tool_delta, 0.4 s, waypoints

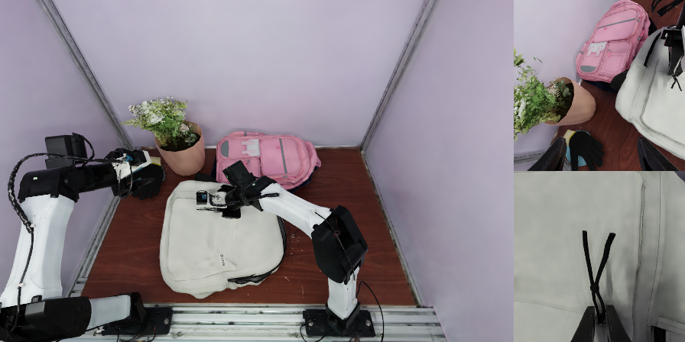R -145 710 429, -66 73 15, -8 -27 96, 8. L -325 521 445, 53 56 64, 38 52 -77, 61. Camera 876, -1 77 64, 100 1 0

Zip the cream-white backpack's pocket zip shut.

R514517501492503498492 L501497492503498493501
